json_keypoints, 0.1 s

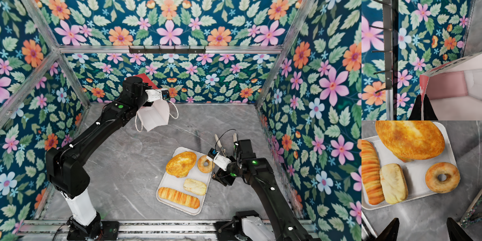R 205 -218 137, 29 42 -86, 82 -58 0, 64. L 518 84 340, 91 -23 -34, -37 -8 -93, 3. Camera -117 -53 890, 63 0 -78, 0 -100 0
{"right": {"points": [169.7, -268.6, 240.6, 170.7, -194.3, 137.5, 239.2, -242.6, 137.4]}, "left": {"points": [408.8, 111.4, 380.7, 514.1, 83.3, 329.1, 522.6, 85.2, 350.7]}}

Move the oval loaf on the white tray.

{"right": {"points": [209.5, -231.6, 249.4, 219.0, -175.7, 135.9, 268.3, -242.1, 137.4]}, "left": {"points": [437.5, 163.1, 378.1, 536.9, 153.1, 310.9, 546.7, 158.1, 327.6]}}
